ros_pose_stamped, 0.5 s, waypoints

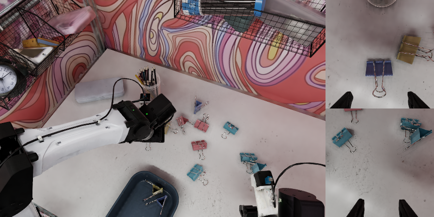R 281 -194 136, 43 21 -88, 46 -89 1, 43. L 387 161 84, 34 14 -93, 39 -92 1, 67. Camera 135 -10 722, 48 21 -85, 40 -92 0
right_pose: {position: {x: 0.2812, y: -0.1943, z: 0.1360}, orientation: {x: -0.942, y: -0.230, z: -0.239, w: 0.051}}
right_gripper: {position: 0.0426}
left_pose: {position: {x: 0.3872, y: 0.1611, z: 0.0838}, orientation: {x: -0.962, y: -0.198, z: -0.185, w: 0.033}}
left_gripper: {position: 0.0667}

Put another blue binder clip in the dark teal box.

right_pose: {position: {x: 0.2884, y: -0.2133, z: 0.1511}, orientation: {x: -0.908, y: -0.275, z: -0.302, w: 0.097}}
right_gripper: {position: 0.0429}
left_pose: {position: {x: 0.3785, y: 0.1646, z: 0.0798}, orientation: {x: -0.964, y: -0.206, z: -0.161, w: 0.045}}
left_gripper: {position: 0.0660}
